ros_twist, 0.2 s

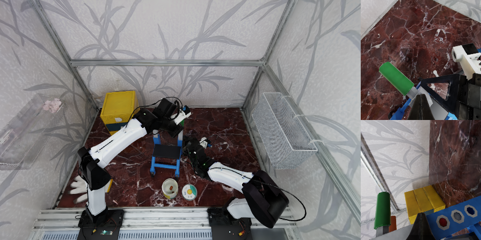R 350 -96 185, 91 28 -30, -32 4 -95, 0. L 350 -72 265, 36 -53 -77, -83 -56 0, 0. Camera -119 -61 903, 63 -1 -77, -1 -100 1

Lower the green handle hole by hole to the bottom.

right_twist: {linear: {x: 0.000, y: 0.006, z: -0.018}, angular: {x: 0.03, y: -0.01, z: 0.00}}
right_gripper: {position: 0.000}
left_twist: {linear: {x: 0.030, y: -0.035, z: 0.108}, angular: {x: -0.32, y: -0.32, z: -0.02}}
left_gripper: {position: 0.000}
